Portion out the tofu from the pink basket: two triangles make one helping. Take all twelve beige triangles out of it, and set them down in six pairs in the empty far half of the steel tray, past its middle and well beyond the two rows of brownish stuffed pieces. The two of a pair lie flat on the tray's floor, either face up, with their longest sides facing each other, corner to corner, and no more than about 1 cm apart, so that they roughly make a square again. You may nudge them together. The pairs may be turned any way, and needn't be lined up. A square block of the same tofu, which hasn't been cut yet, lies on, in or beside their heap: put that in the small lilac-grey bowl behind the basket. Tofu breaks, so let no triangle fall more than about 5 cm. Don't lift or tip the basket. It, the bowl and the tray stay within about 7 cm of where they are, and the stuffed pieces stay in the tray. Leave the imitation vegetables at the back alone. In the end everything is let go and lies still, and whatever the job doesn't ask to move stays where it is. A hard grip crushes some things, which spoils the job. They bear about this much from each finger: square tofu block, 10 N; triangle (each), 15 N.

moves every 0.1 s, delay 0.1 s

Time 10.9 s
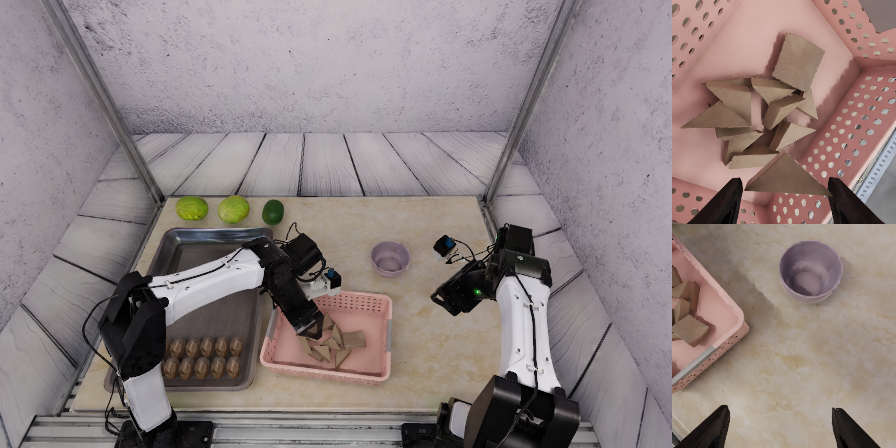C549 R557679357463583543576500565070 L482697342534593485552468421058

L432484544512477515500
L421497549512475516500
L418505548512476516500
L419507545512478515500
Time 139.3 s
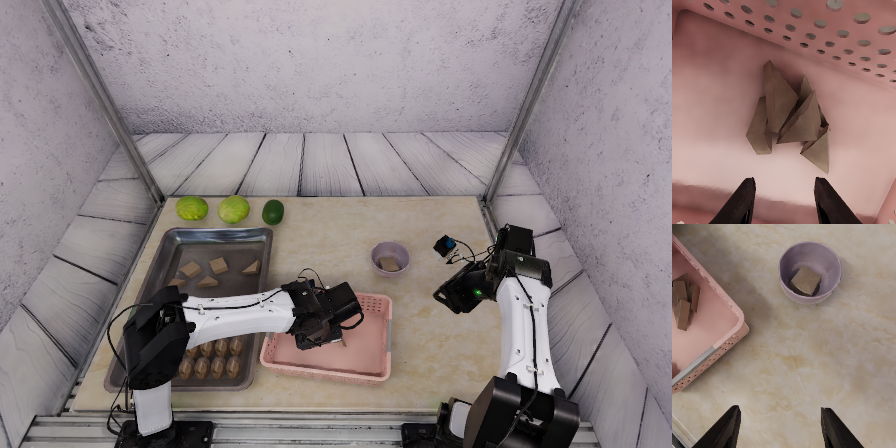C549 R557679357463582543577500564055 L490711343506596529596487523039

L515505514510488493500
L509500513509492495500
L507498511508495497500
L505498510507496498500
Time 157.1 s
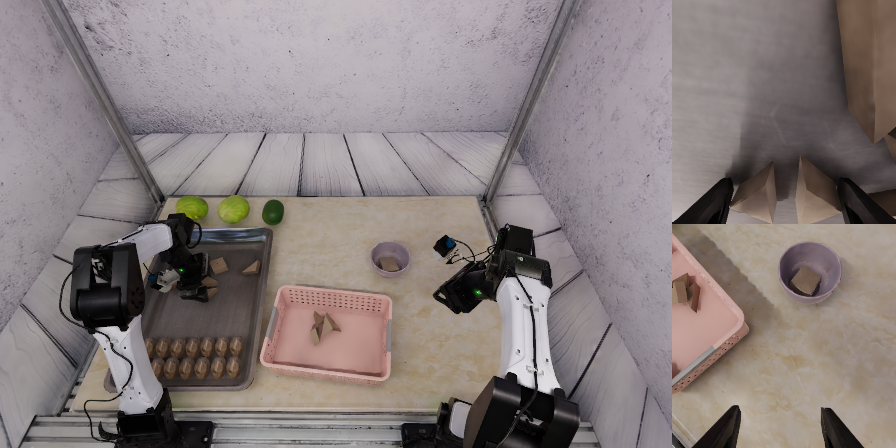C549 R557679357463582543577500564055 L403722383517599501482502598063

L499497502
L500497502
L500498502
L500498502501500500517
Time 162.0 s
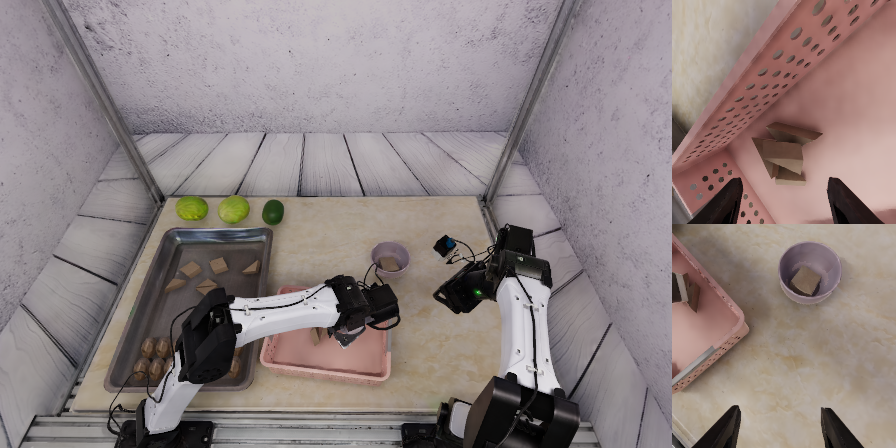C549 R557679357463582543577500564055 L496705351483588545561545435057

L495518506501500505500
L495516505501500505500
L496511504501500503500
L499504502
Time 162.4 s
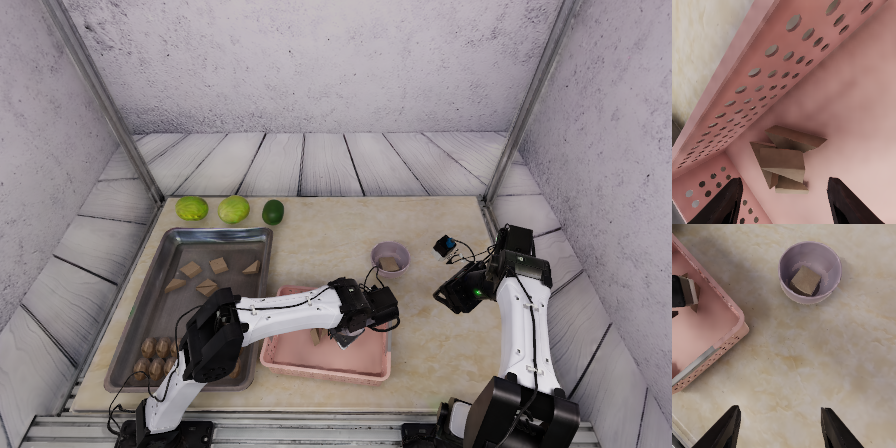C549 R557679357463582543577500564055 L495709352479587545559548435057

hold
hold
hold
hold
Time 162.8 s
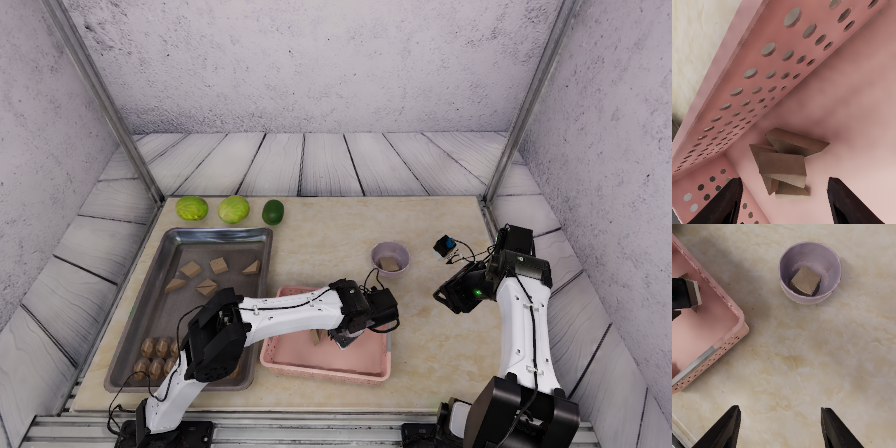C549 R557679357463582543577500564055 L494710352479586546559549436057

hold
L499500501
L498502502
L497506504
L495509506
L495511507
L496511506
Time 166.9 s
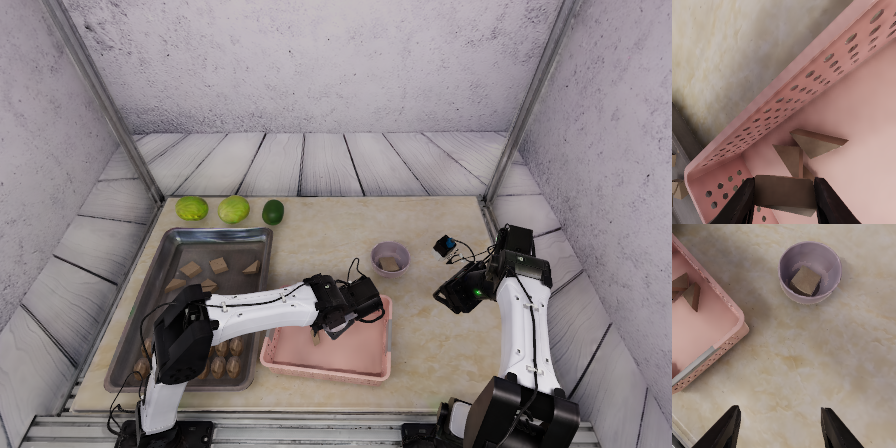C549 R557679357463582543577500564055 L491703355490585552564546439038

L501506500
L501506500
L500506499
L500505500
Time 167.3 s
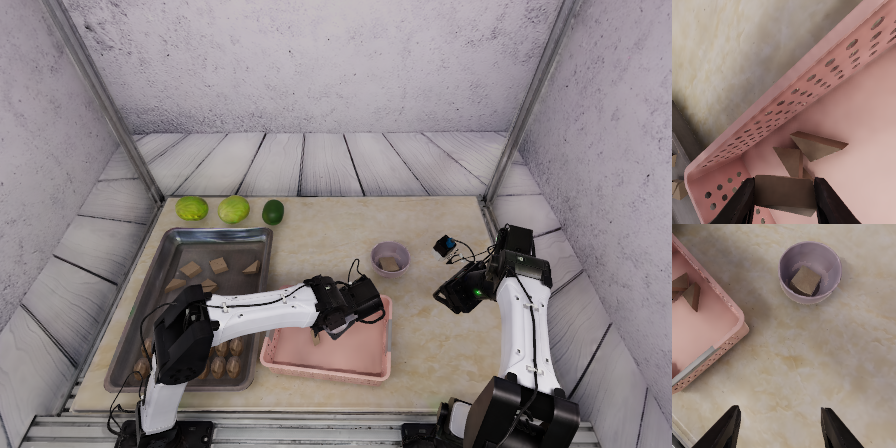C549 R557679357463582543577500564055 L492703356490584554565546440038

L500505500
L500504499
L500502500
hold
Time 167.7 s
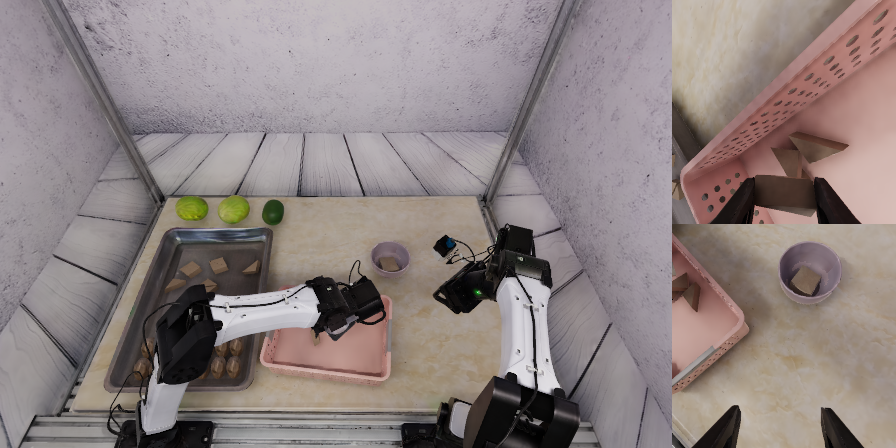C549 R557679357463582543577500564055 L492704356489584553565547440038

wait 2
L497493502499496497500
L494486504498492493500
L486474510495482485500
L479462515492474477500
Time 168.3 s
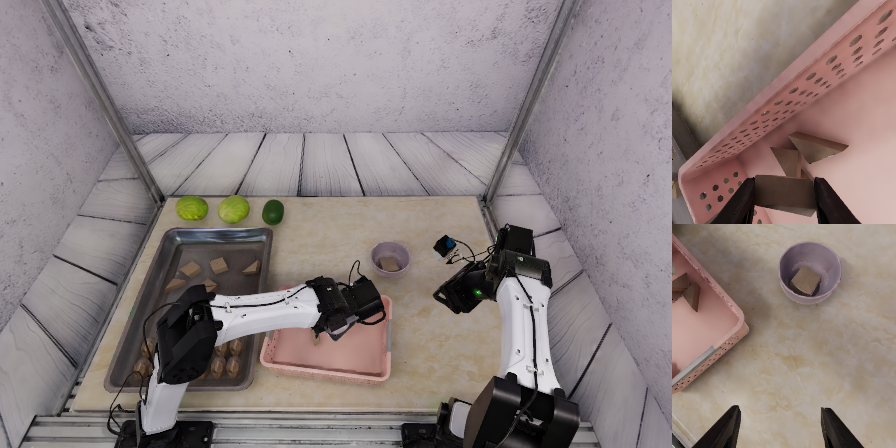C549 R557679357463582543577500564055 L491705356489584553568545442038

L467460524490466470500
L461461528490462467500
L457472528489461467500
L455486526486461469500
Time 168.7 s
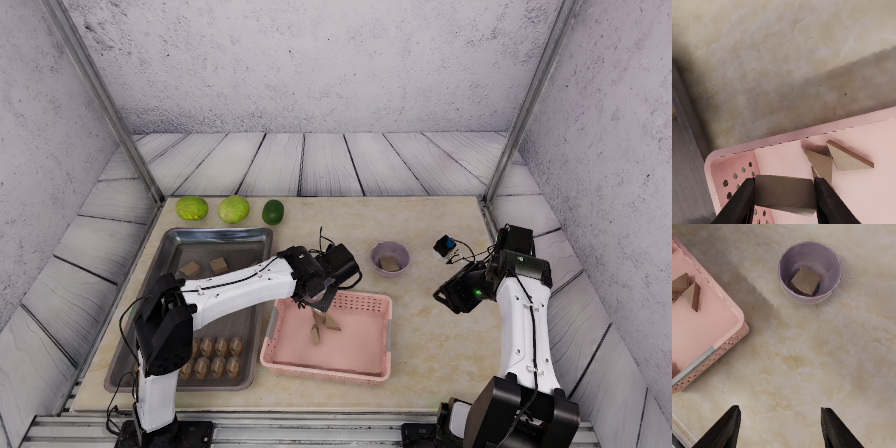C549 R557679357463582543577500564055 L480696366493590543592523467038

L456495524484461471500
L459495525484461471500
L461492525484461472500
L462491525483461473500
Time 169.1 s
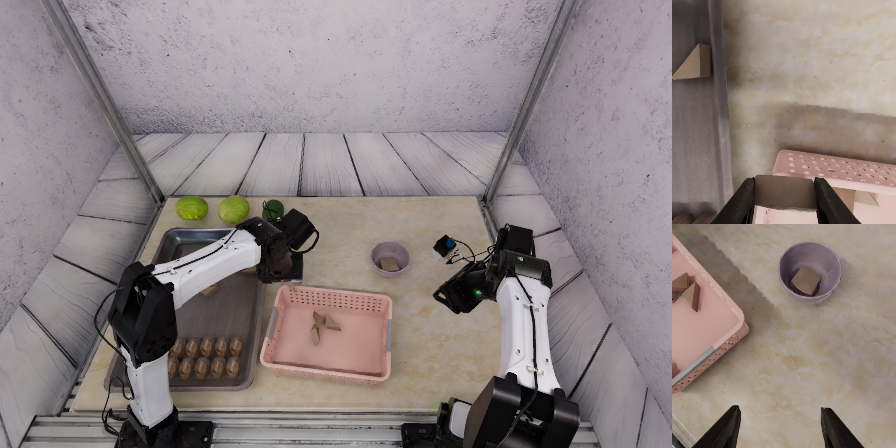C549 R557679357463582543577500564055 L462697377499596529600498509038

L464495526483460475500
L465505527481460477500
L465518523478460479500
L466523521476460480500
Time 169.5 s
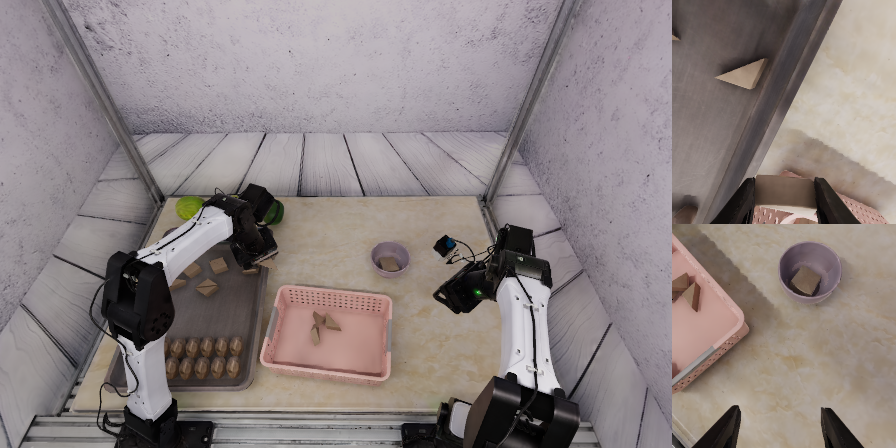C549 R557679357463582543577500564055 L447697389510598518583482552038

L466523521476459481500
L467520522476459483500
L467519521475459485500
L468519518474460486500
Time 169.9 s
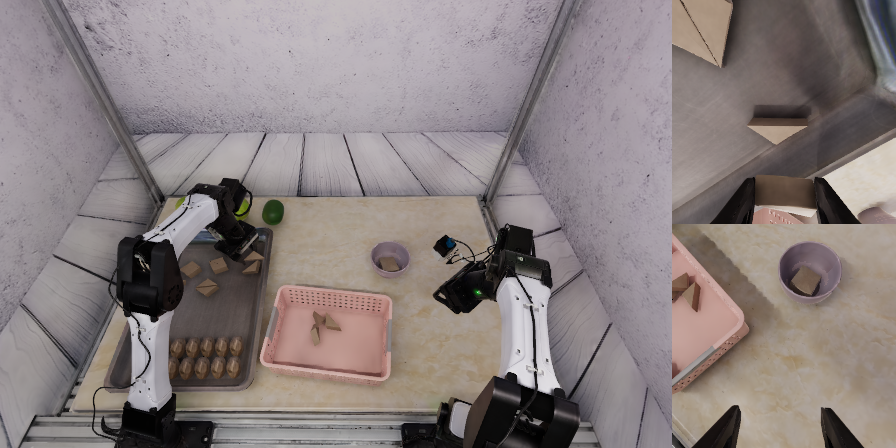C549 R557679357463582543577500564055 L432707401519598504551487585038

L478517508477467488500
L488514499479474490500
L501506489484484492500
L509500488490492493500
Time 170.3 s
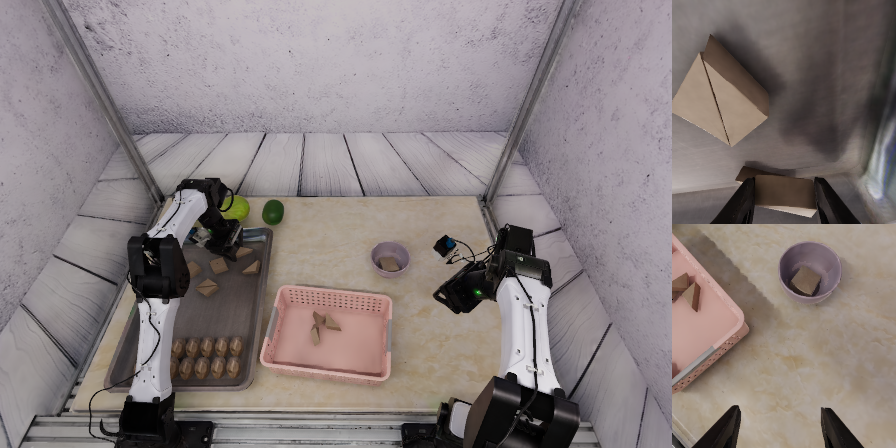C549 R557679357463582543577500564055 L422715409526596495519500598038

L510496487493496494500
L509495489495498495500
L508495490495499495500
L508495490496499495500
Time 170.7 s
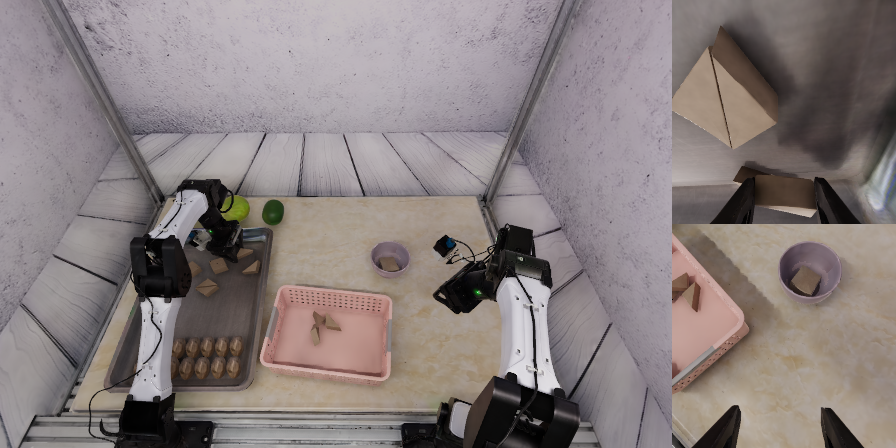C549 R557679357463582543577500564055 L422716408528596493515503599038

L507494490496499495500
L507495491496499496500
L506493493497500496500
L504494495498500497500
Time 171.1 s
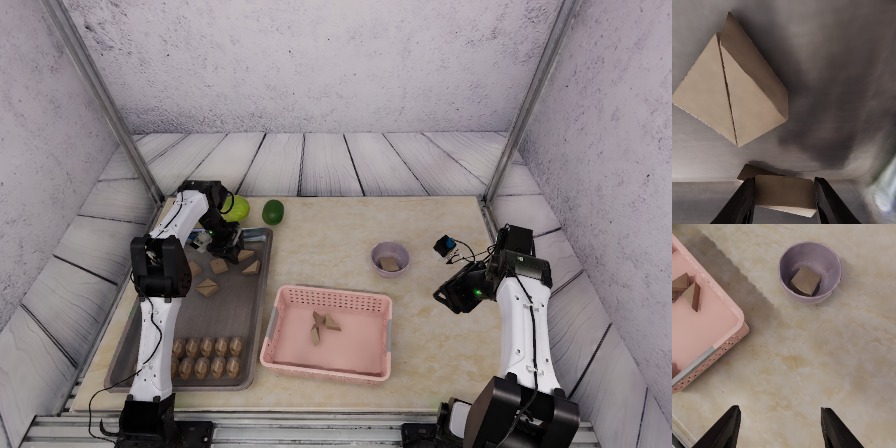C549 R557679357463582543577500564055 L423716407530595490514506599038

L503494498
L501495501
L500496502
L500497502
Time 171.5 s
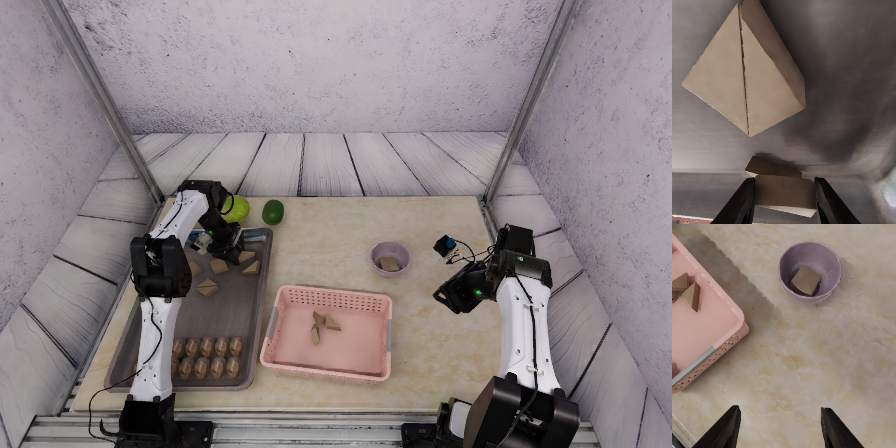C549 R557679357463582543577500564055 L424715405532594488514508599038

L499499502
L499499502
L499499502
hold
hold
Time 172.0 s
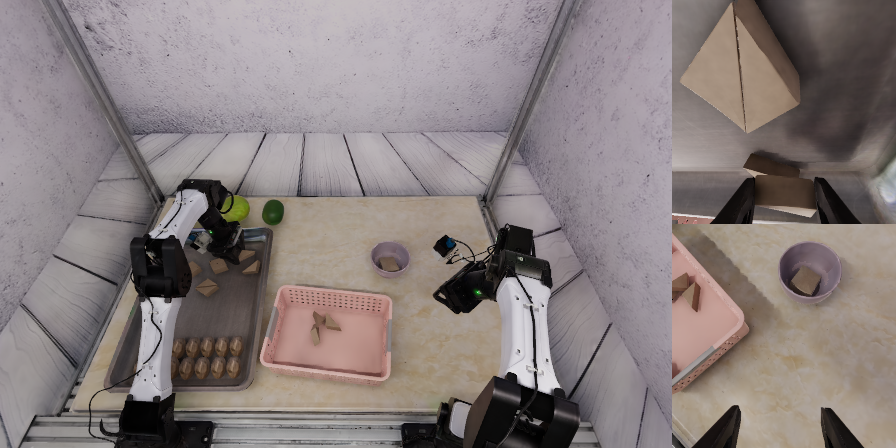C549 R557679357463582543577500564055 L424714406532594489514507599038

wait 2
L500501500
L501502500
L502505500500501501500
L503508500
L504512500500502501500
L504516499
L502518499
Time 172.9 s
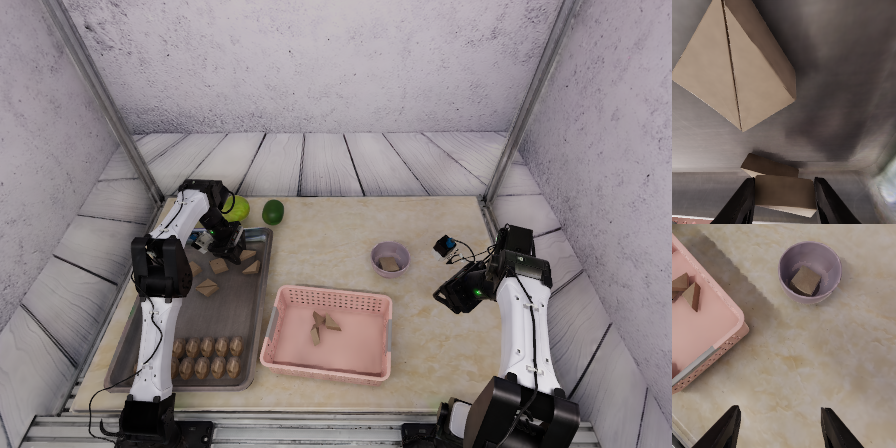C549 R557679357463582543577500564055 L425715406532594489515506599038

L500519499
L499514501
L499512500
L499507501
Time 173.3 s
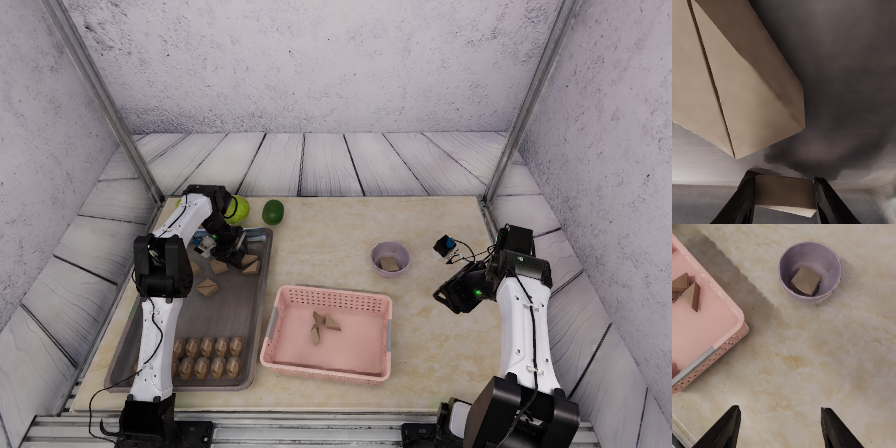C549 R557679357463582543577500564055 L426719405532594488515508599038

L499505501
L499502501502501501509
L499502501502501501509
L499501500501501501506
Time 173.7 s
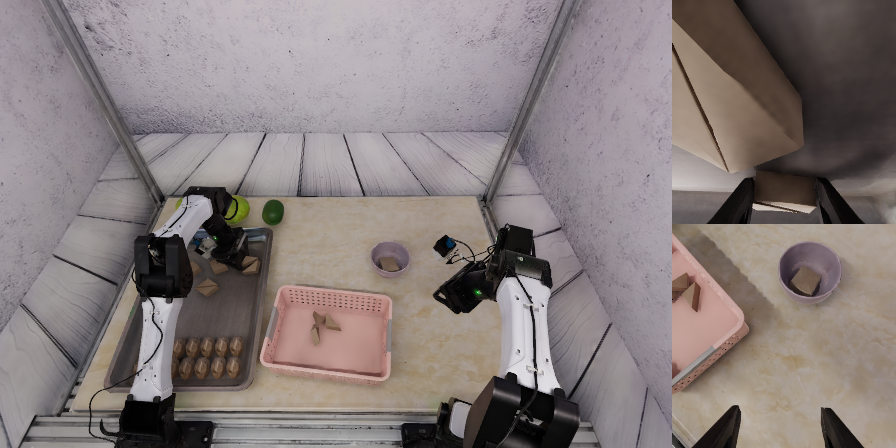C549 R557679357463582543577500564055 L426721405532594488516508598043

hold
hold
hold
L500495500
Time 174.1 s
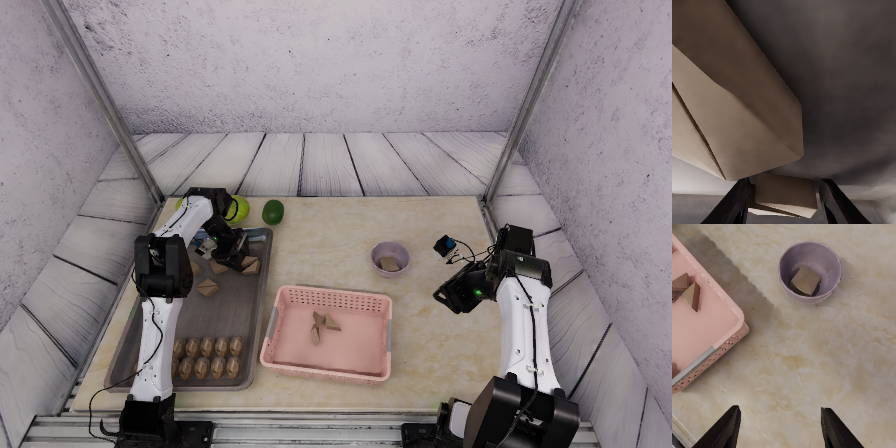C549 R557679357463582543577500564055 L426721405532594488516507598046

L500491500
L500482500
L501472500
L502469500502503500500
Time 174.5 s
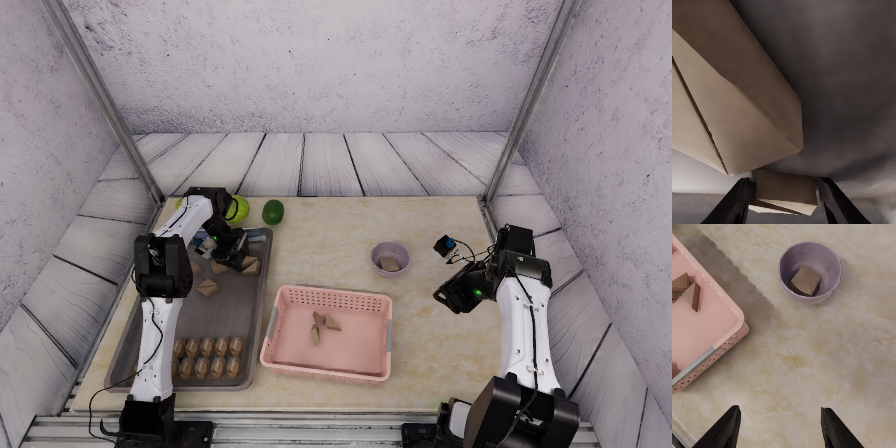C549 R557679357463582543577500564055 L426720405531594488516507598046

L503473497501506500500
L503486492502516501500
L504493491504526502500
L503499492507536503540
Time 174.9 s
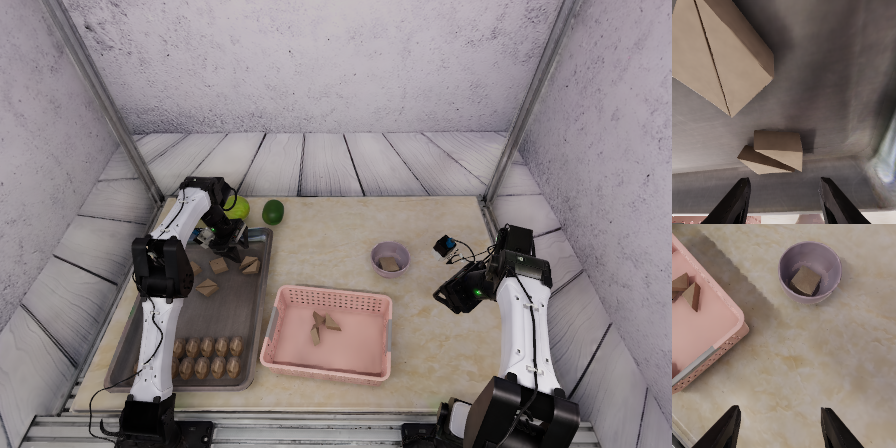C549 R557679357463582543577500564055 L427712406530595491525501597046

L503500494510543503540
L502500496512549503521
L500500497514552503500
L500500498515555503500
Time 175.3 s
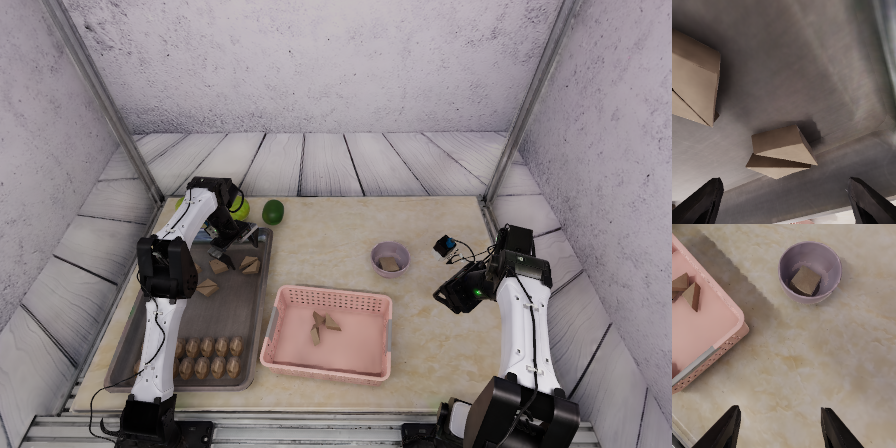C549 R557679357463582543577500564055 L429713404523597488566493575085

L500499499516557503500
L501498504518558503500
L501499505519559503500
L501499507520559503500
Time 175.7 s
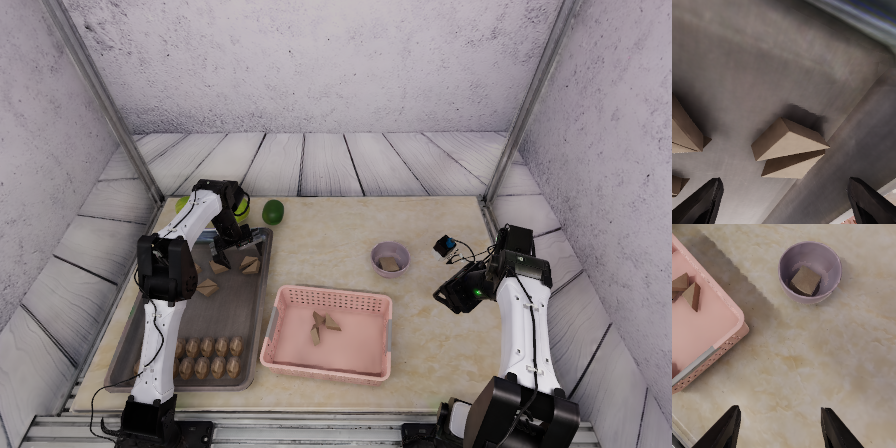C549 R557679357463582543577500564055 L429714402516598490593488535085

L502499509520558502500
L502499512520557502500
L503499513520555502500
L504499512519553502500
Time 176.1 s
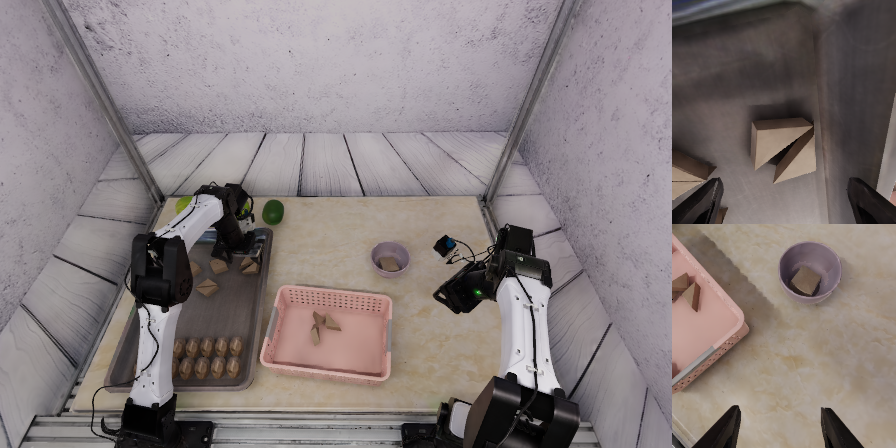C549 R557679357463582543577500564055 L430714400511599497597488478085

L505499511518550501500
L505500512516542501500
L505502512513533500500
L504503513510521500500
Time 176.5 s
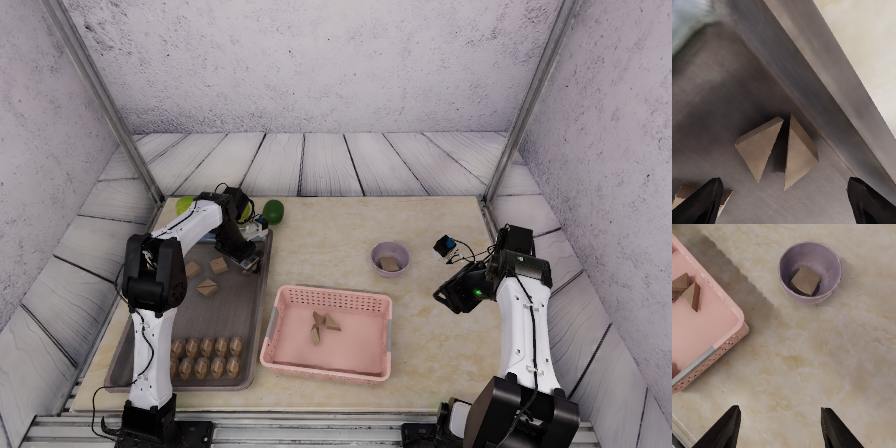C549 R557679357463582543577500564055 L430715399510599504577494437085

L503504511507513500500
L503502509505507499500
L503500507504504499500
L503499506503502499500
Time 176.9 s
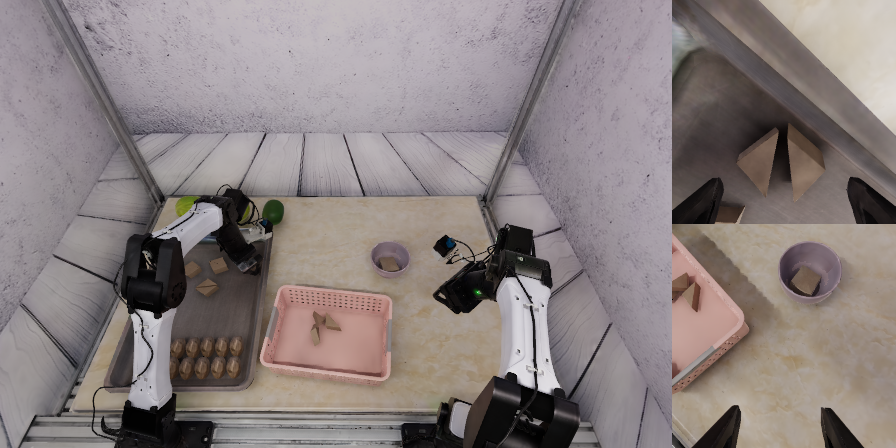C549 R557679357463582543577500564055 L430717401511599507568498427085

L502499506503501499500
L502498506
L502498505
L502498504
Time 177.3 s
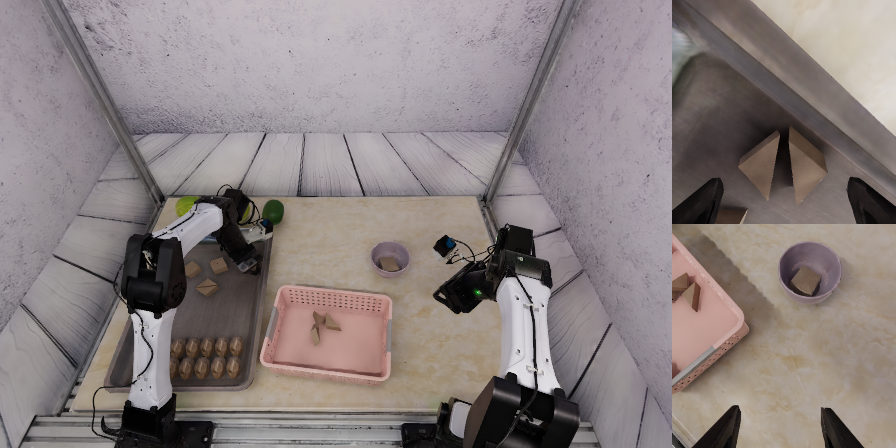C549 R557679357463582543577500564055 L431717401511599508567499426085

L502498503
L502499502
hold
hold
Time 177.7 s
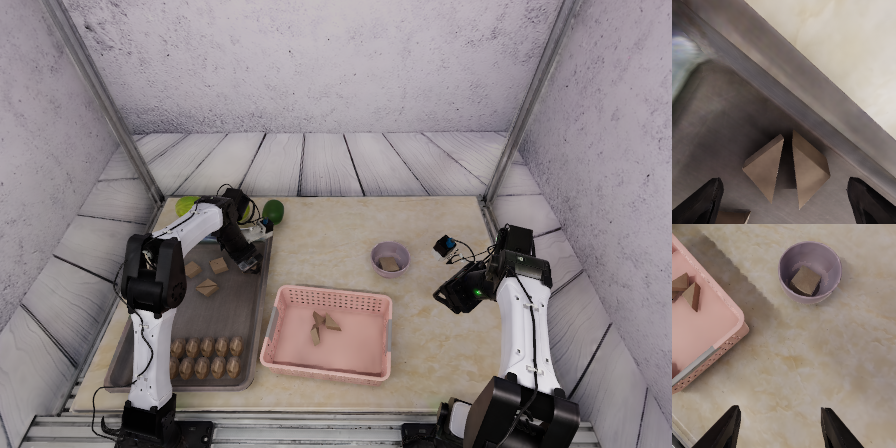C549 R557679357463582543577500564055 L431717402511599510567500426085

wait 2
L501500500
L501502501500501499500
L502505502500502499500
L504508503500503499500
L504511503
L503515502
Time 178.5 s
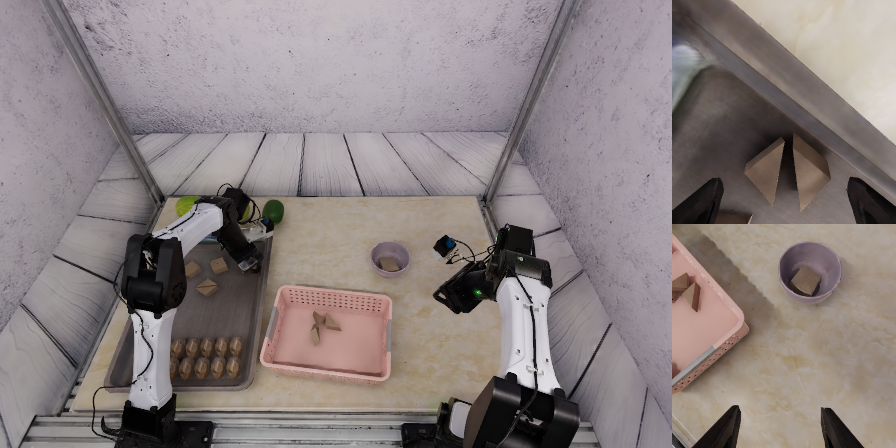C549 R557679357463582543577500564055 L431717403512599511566500425085

L502517501
L501519499497502500500
L501518498497501500500
L501517497496501500500
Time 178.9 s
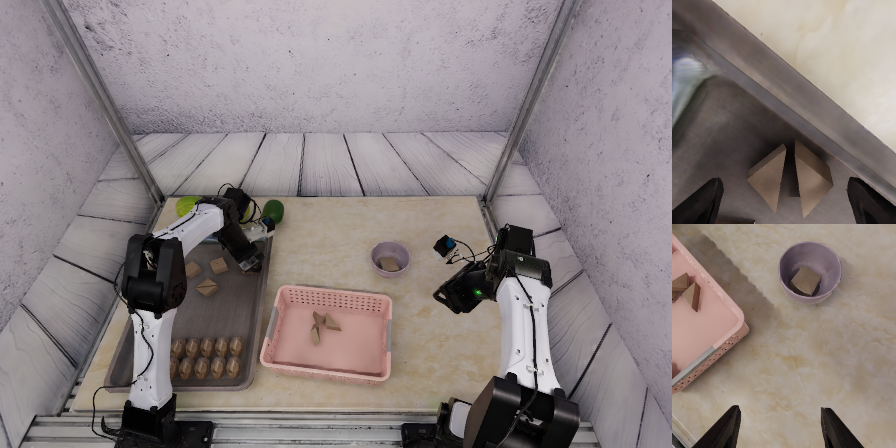C549 R557679357463582543577500564055 L432717404512598513565502424085

L500517497496501500500
L500517496496501500500
L500517496496500500500
L500517496496500500500
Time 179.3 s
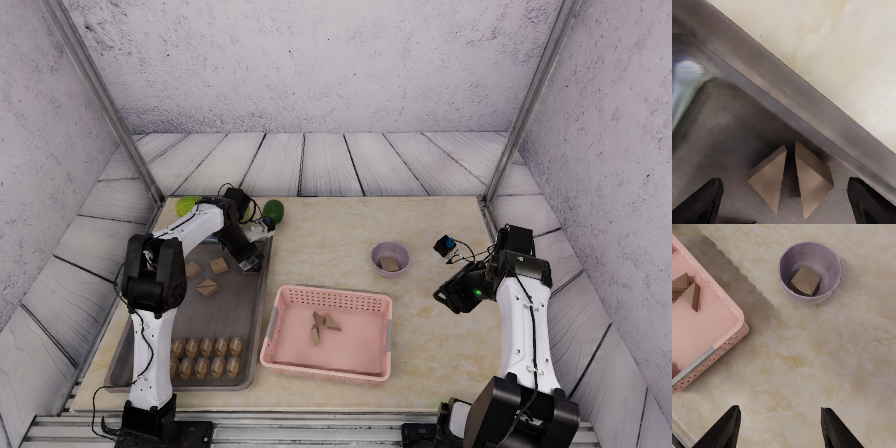C549 R557679357463582543577500564055 L432717404513598513564502424085

L500516497496500500500
L500514497496500500500
L500510498
L500503499
